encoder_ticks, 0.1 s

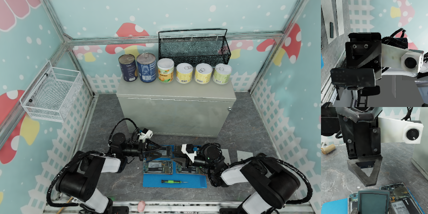R joints 36 94 19 69 -41 -1, 226 -3 140, 22 97 -9, 97 -23 -5, 26. L joints -17 93 24 65 78 -86, 236 68 170, -6 -100 -1, 0 -1 100, 77. Camera -91 35 908, 62 3 -78, 2 -100 -3
2463,3121,2264,2837,1581,2041,26,1855,3108,2326,2792,2932,1067,77

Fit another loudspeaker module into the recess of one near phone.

2464,3122,2287,2897,1593,2057,22,1847,3113,2326,2806,2928,1061,78
